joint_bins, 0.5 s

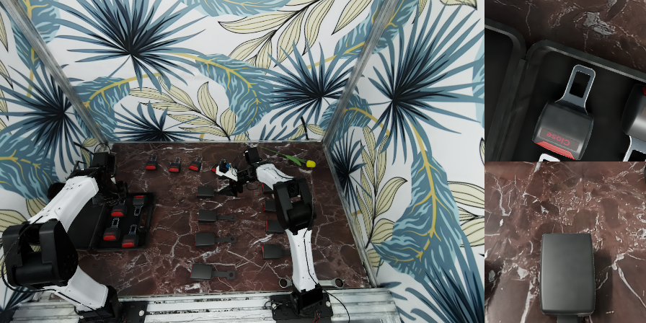R joints 15 130 95 -29 -57 -61, 440 -33 71, -1 87 -50, 100 0 -1, 73. L joints 5 97 74 -51 -13 -13, 365 372 110, 23 24 -94, 35 -93 -15, 70. Camera -74 -72 894, 61 -6 -79, -4 -100 4

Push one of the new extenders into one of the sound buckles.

128 127 126 131 128 130 202 122 149 150 114 144 146 177
